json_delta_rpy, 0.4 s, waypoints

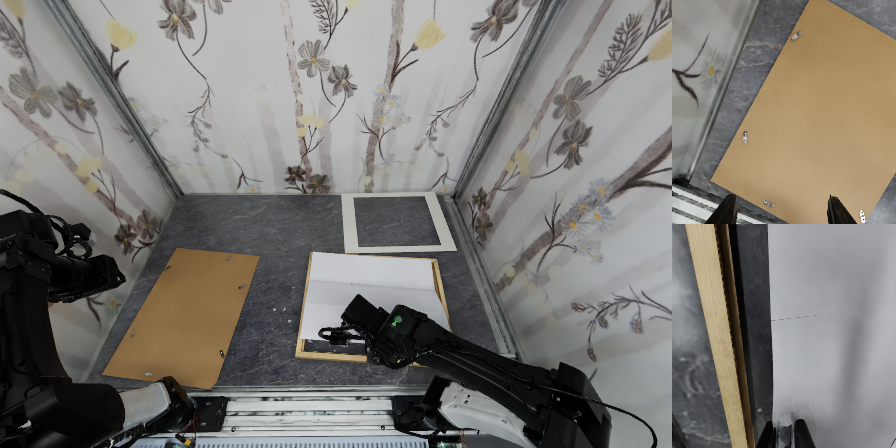R 145 -170 75, 23 -1 -97, 97 -5 23, 9. L 227 449 248, 35 14 -93, 37 -93 0, 50. Camera -60 -60 803, 64 -1 -77, -1 -100 1

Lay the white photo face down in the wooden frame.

{"right": {"position": {"x": -8.7, "y": -3.9, "z": -28.7}, "rotation": {"roll": -0.5, "pitch": 2.8, "yaw": 0.2}, "grip": 0.00}, "left": {"position": {"x": 0.1, "y": -0.2, "z": 0.1}, "rotation": {"roll": 0.0, "pitch": -0.1, "yaw": 0.0}, "grip": 0.54}}
